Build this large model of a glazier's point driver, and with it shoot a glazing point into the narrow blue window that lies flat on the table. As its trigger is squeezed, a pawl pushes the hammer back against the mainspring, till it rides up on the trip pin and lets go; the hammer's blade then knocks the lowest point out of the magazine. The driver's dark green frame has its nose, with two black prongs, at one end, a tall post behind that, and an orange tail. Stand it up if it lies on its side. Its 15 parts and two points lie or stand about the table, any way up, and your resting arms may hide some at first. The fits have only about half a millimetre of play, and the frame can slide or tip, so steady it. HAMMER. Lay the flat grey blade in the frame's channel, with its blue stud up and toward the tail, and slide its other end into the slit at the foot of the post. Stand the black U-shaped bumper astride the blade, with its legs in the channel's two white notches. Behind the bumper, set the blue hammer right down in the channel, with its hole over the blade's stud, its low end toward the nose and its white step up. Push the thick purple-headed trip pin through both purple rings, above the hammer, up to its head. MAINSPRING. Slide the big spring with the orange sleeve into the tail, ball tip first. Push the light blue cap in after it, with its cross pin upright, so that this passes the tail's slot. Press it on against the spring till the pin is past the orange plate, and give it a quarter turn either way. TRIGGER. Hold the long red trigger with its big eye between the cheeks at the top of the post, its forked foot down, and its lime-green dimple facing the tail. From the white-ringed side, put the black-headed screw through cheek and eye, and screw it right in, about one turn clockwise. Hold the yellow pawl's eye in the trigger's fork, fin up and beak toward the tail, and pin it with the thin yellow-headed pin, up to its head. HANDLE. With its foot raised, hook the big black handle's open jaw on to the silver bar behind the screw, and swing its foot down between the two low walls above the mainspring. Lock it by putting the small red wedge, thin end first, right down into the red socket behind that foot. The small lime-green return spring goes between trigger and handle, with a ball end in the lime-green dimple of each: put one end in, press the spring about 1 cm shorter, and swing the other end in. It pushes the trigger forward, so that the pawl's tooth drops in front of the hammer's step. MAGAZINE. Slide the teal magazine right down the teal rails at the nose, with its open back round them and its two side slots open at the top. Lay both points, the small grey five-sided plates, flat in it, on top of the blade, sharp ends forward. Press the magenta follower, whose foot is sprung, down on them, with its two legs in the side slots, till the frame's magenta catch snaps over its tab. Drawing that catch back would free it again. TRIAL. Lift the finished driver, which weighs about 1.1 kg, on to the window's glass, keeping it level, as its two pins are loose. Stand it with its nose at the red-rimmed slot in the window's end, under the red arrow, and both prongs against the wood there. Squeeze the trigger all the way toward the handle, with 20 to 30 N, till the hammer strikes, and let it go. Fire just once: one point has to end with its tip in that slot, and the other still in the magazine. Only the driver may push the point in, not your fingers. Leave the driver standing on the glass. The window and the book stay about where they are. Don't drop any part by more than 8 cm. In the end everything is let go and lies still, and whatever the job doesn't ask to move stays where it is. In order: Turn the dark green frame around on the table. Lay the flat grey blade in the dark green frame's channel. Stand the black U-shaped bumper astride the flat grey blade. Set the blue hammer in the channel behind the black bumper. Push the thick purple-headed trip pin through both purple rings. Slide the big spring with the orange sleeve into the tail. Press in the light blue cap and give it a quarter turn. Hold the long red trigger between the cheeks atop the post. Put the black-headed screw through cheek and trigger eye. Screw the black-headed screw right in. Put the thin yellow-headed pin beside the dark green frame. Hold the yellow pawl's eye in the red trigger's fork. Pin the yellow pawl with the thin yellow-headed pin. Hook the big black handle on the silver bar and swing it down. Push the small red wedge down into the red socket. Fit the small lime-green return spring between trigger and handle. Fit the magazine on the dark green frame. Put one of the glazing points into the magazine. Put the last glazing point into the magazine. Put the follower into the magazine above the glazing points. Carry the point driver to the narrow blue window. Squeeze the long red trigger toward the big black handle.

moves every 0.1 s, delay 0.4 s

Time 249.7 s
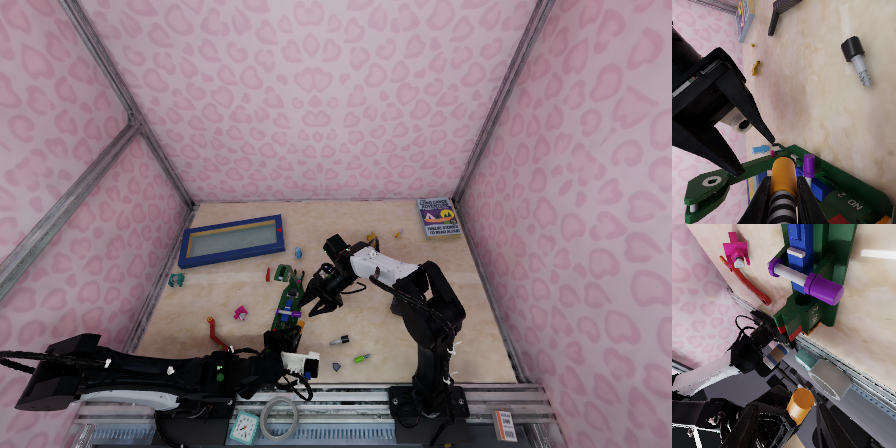C550 R478689329427551455567568470041 L475691316547545576496587451019

R509503482484501496500
R508502485487501497500
R508502486488500497500
R508503486489500497500
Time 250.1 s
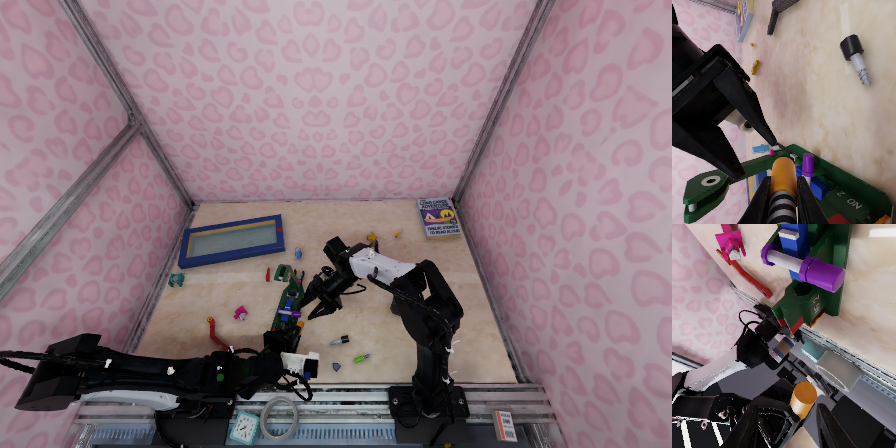C550 R478690327426547451566565462041 L475691316547545576496587451019

R509503486489500497500
R508503487490500497500
R506502490493500497500
R503501495496500498500
